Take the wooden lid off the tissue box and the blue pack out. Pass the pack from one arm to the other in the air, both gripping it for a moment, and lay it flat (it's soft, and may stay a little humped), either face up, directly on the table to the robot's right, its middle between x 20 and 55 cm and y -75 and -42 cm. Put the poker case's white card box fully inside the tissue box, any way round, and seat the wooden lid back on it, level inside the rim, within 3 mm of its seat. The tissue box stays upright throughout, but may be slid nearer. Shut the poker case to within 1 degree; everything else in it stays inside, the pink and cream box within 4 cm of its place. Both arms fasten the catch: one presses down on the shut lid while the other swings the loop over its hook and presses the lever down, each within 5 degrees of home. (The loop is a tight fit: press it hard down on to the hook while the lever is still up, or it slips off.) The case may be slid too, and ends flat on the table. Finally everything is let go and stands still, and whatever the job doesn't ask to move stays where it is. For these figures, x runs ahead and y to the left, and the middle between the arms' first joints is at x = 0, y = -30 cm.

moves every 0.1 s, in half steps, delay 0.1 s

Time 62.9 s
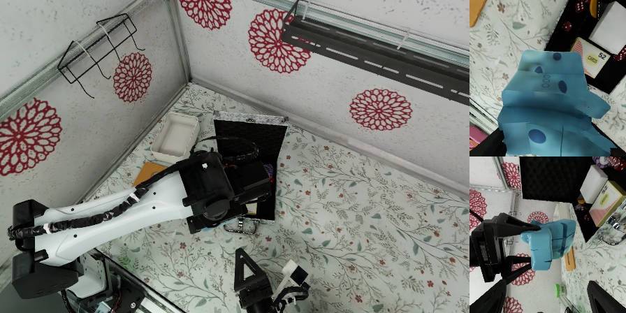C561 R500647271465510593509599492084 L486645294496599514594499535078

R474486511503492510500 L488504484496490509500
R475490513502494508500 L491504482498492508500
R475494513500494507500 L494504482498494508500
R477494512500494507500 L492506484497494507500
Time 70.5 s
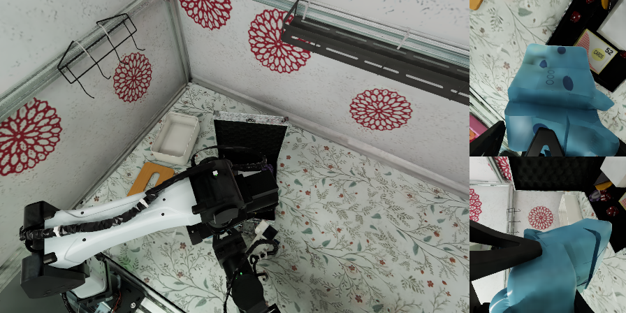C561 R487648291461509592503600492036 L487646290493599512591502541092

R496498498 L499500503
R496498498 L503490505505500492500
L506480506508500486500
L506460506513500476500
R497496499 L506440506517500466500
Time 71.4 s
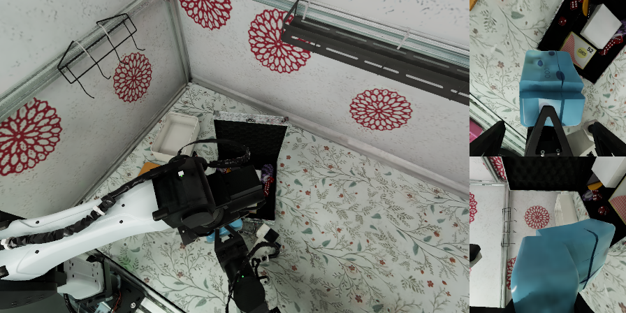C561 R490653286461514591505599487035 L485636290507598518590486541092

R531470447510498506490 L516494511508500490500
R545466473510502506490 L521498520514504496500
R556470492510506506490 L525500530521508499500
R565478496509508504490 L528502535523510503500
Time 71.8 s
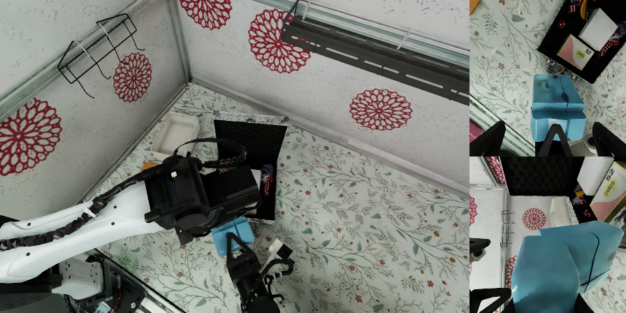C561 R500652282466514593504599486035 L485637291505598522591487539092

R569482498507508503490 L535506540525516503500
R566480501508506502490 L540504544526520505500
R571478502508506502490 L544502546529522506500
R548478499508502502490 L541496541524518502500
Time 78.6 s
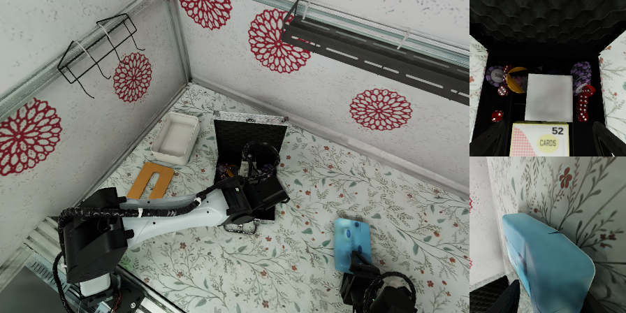C561 R578683271515559579487580442055 L507669326510574566599497489092

R495502484494500501500 L518538519499508498500
R491502466490500503500 L516528507500506500500
R488498444486500504500 L514520501
R485498428482498506500 L512520500
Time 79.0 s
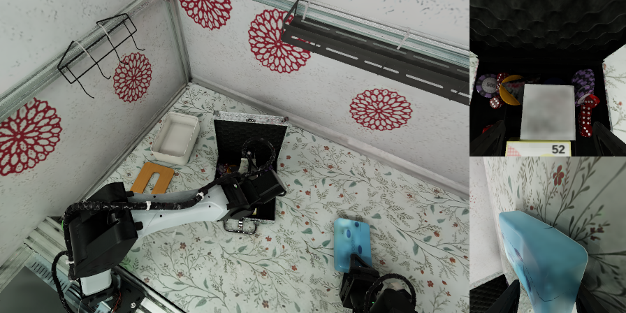C561 R576682267514561578487579440055 L508672329512574566599496487092

R488492433485496502500 L511520498
R487490443488492500500 L508520498
R487474463498482489500 L508520498
R488458477508476481500 L505512497
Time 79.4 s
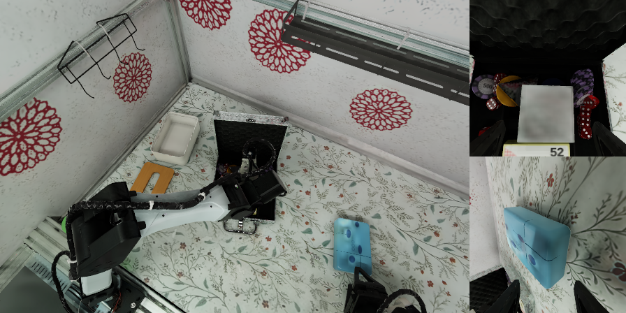C561 R575676258513562578493579439055 L509674329512574566599497487092

R493468488507480484500 L505504497
R491466493509478483500 L502508496498502501500
R492468495507478484500 L501512497
R495464496509478483500 L499518498498500504500
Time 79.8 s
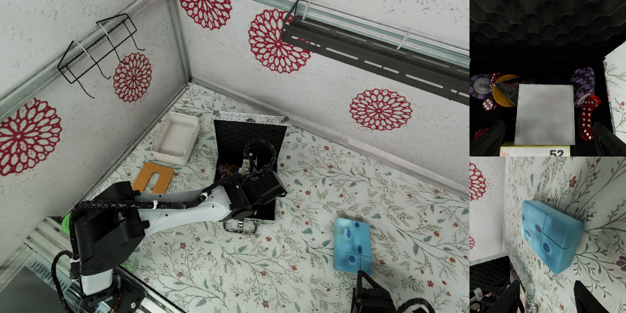C561 R574669257511556582506582443055 L509675329512574566599497486092

R496472498507484489500 L496516498
R500476500507486489500 L496518498496500505500
R501478502506490490500 L496514498
R504474502507492489500 L496516498498500504500
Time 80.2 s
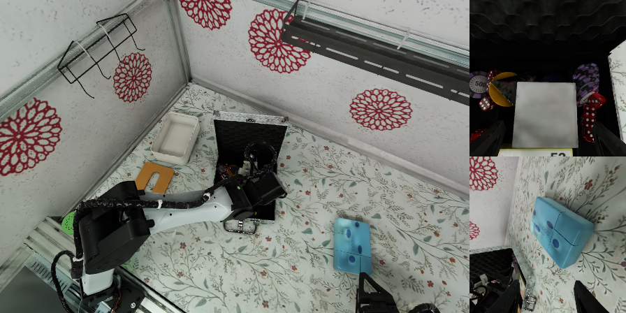C561 R574666257509553584514583446055 L509677329511575565599498486092

R505472504507492489500 L496516498499500505500
R507478503507494491500 L496514498
R507484503504496495500 L495514499499500505500
R506488506 L495514499
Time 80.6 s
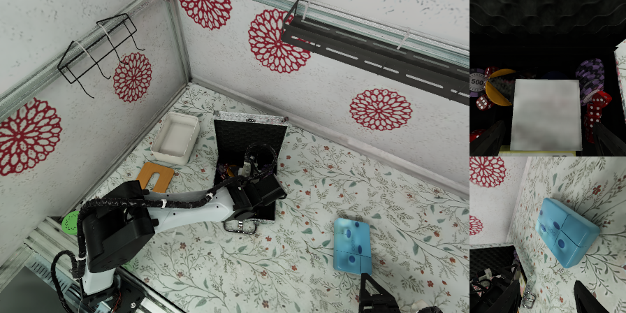C561 R574664256509551586519584449055 L508680329510576564599500486092

R504488507 L495516499499498505500
R506488506 L495516499
R506488506 L495512499
R506490506 L496502500
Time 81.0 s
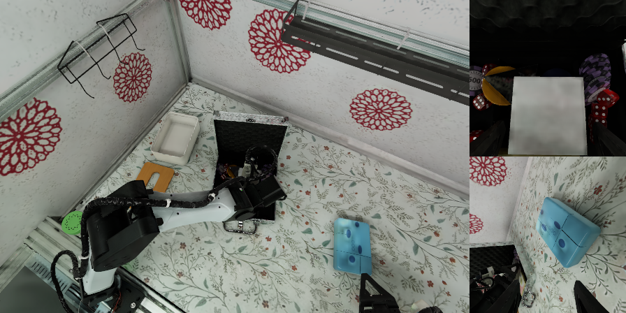C561 R574664256508551586519584449055 L508682328508577563599501486092

R504490507
R503492505 L497498502
R502496503
hold
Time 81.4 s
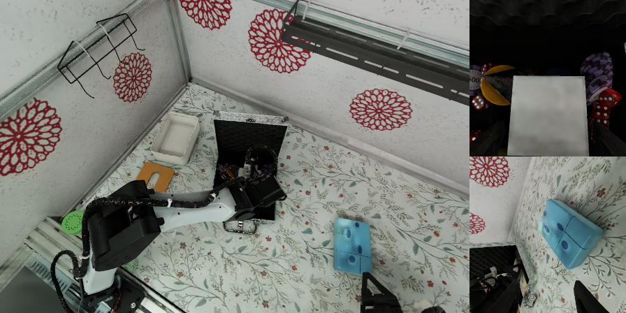C561 R574663257508549587520584450055 L508682328508577563599501486092

hold
hold
hold
hold
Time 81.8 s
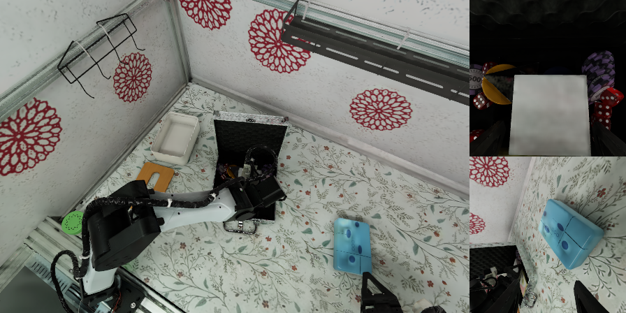C561 R574663257508550586520584450055 L508682328507577563599502486092

L501496502
L501496502
L502496503
R499484517508492490500 L502496503
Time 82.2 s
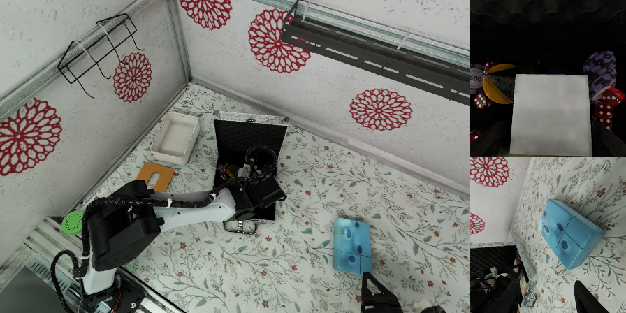C561 R574663257508550586520584450055 L507682328507577563599502486092

R494468534518482483500 L503496501
R489458548523472472500 L503498501500500500474
R485452558526464466500 L501498502500500500474
R480450561526460461500 L498500501498500501485
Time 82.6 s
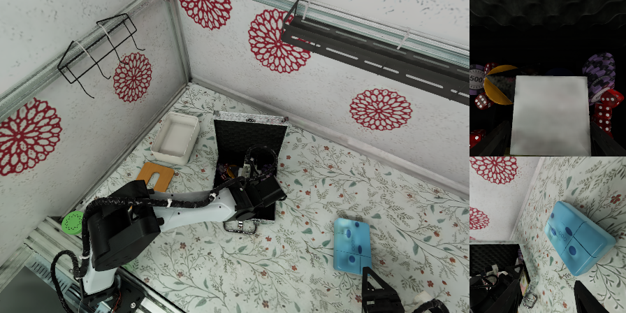C561 R575660263503543590533585459055 L508682328507577564599502487073

R476452561527458459500 L496504498499502503494
R474454558527458459500 L491490493498502504494
R473458556525456460500 L489476490497502507494
R473460556525456460500 L486450485497502507504
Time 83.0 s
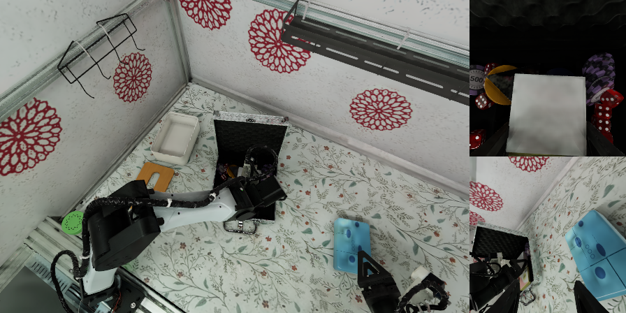C561 R573655271493535594551582473055 L507682328506577563599503487073

R473462556524456458500 L489424481
R469466553522458459500 L488402479499502498500
R468470552523458461500 L492380479500502488500
R468472552523458461500 L466394486497504483500
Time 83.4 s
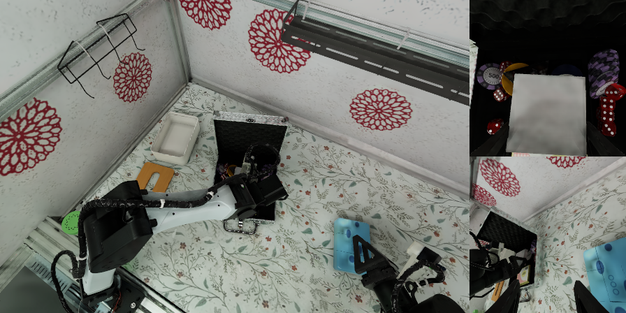C561 R571650281481527594569572493055 L505674326503579562599507486073

R468474552525458460500 L439422492494506482500
R472482535519470470500 L445458493493508488500
R469482535520474474500 L434484499490508494500
R469484537518478480500 L436492501490510494500
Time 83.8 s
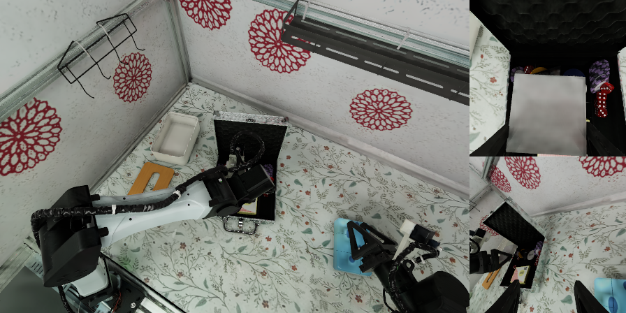C561 R569646289469521593580559513055 L495666326507580560599502486073

R470482551521478481500 L422494498488512496500
R475486540517482485500 L439482499491512493500
R470488543517482485507 L445476502495512491500
R464490549520480486507 L443482499493514492500
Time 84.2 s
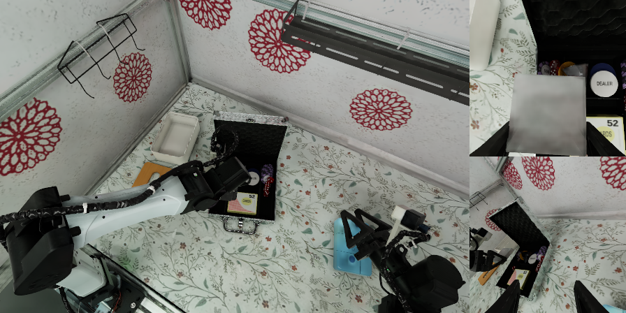C561 R566644296463516591582551525060 L483666327507583555599502485073

R458490562521476485500 L424490497491514493500
R463496548516480488500 L441490498494514494500
R465498547516480488500 L448486510496514493500
R463498548516480488500 L451488523495516491500
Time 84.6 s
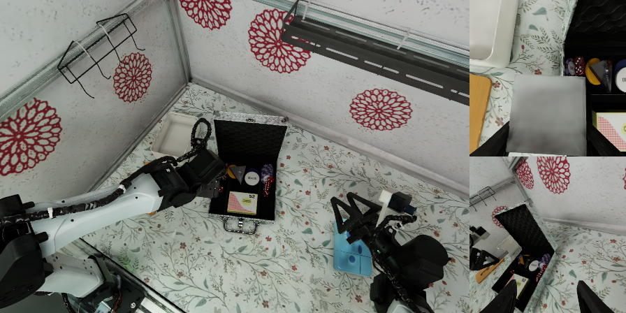C561 R562643305455510589582543537062 L471665328507585552599502483073

R457502561518476487500 L436490533493516492500
R461508544513480490500 L450490525496514493500
R461508544513480490507 L467488531499518494500
R462506546513480490507 L477490544499518494500
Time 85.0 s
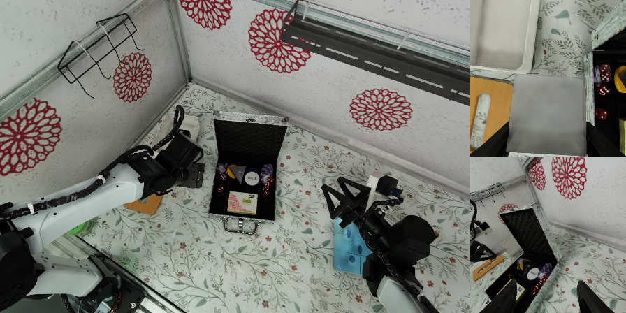C561 R557642314447506584580535548066 L460666334507587548598501483073

R460506559514478489500 L471490561499516494500
R462512546511482491500 L478490560500512493500
R461516544508480490500 L487488564501516495500
R461516549510480489500 L489488567501516495500
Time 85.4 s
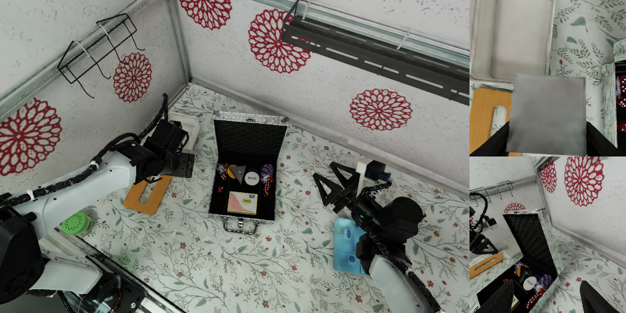C561 R553641323439502579577525558068 L453667343507589546598501482073

R459514560512478488500 L484488579501516495500
R464524545505482492500 L485488565501512495500
R463530543502482492508 L487490557500514496500
R466530541500482493508 L493488551500514496500
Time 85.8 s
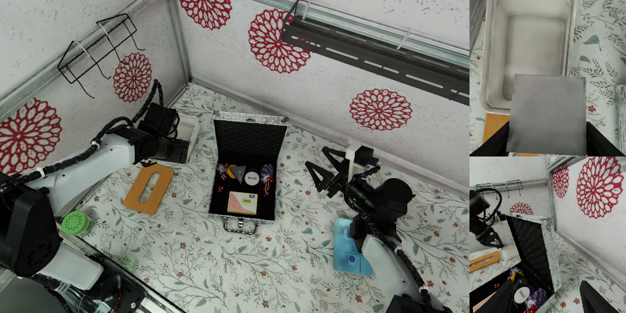C561 R549640331433499574573516566071 L449667353507589545598502481073

R468526545503484493500 L493488551500514496500
R469530537500486496500 L490490546501510495500
R471534529496488498500 L494490534501510495500
R478532525496490498500 L499490529501510495500
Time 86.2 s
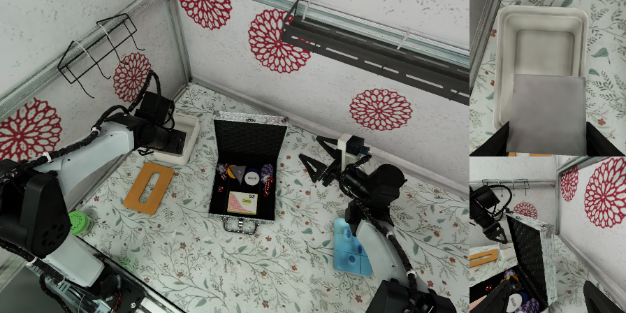C561 R546639338428497569569507572075 L446667360507590544598502480073

R483528522496494498500 L502488527503510493500
R483526519495494499500 L503488524503508493500
R484526516495496499500 L502488522503508493500
R482528517495496499500 L502486522504508495500
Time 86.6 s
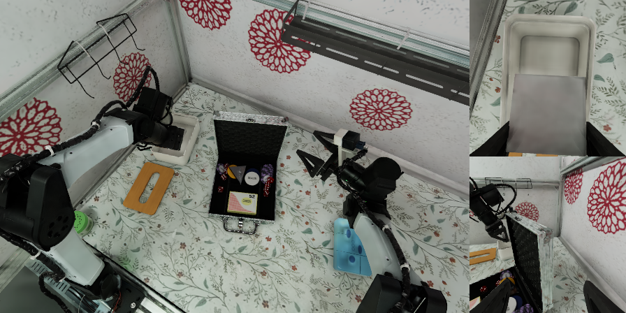C561 R546638340426496568568502574075 L444667363507590543598503479073

R482530517495496499500 L503486524504508495500
R482532517493496500500 L503488521504508495500
R487534513491496501500 L506488515503506493500
R488536507490498503500 L508490509503506493500
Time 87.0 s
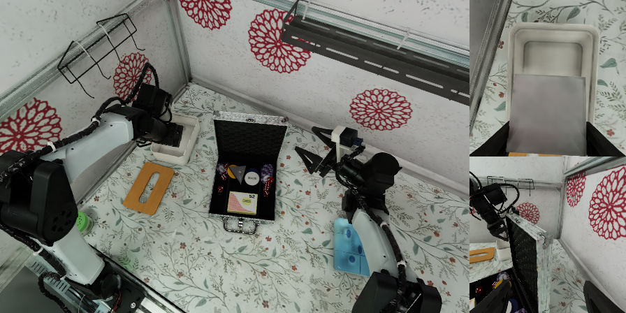C561 R545637342425496566566498575075 L443667366506590543598503479073

R489536504489498504500 L509488507503506493500
R489534504489498504500 L509488507505506492500
R489534504489498504500 L509488507505506492500
R490530503490498503500 L507488508505506492500
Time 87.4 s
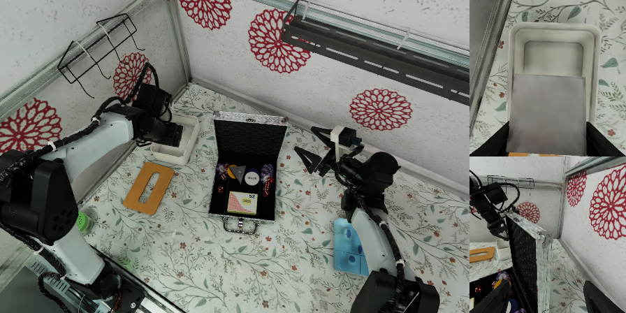C561 R544639343425496566566499575075 L443667366507590543598503478073

R492520502492500502500 L507488508504504495500
R497510502494500501500 L506488506505502497500
R500502500 L505490504
L503490505
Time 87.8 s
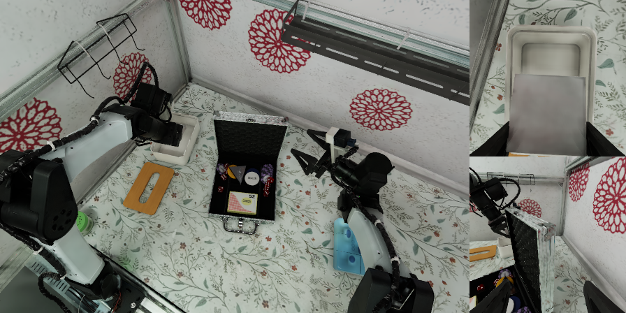C561 R543642343424498565565503576076 L444667367509589544597501477073

L501492502
R502498499 L500492500
R502496499 L500494500
R502496499 L500494500
